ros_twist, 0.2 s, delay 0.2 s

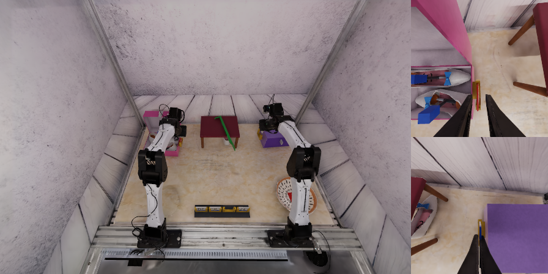R 595 -278 153, 63 6 -77, 10 -100 0, 2. L 548 246 142, 52 -3 -85, -6 -100 0, 21. Camera -139 71 902, 65 2 -76, 0 -100 -2

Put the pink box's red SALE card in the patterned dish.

right_twist: {linear: {x: 0.000, y: 0.000, z: 0.000}, angular: {x: 0.00, y: 0.00, z: -0.01}}
right_gripper: {position: 0.000}
left_twist: {linear: {x: 0.002, y: 0.000, z: 0.001}, angular: {x: 0.00, y: 0.00, z: -0.01}}
left_gripper: {position: 0.020}
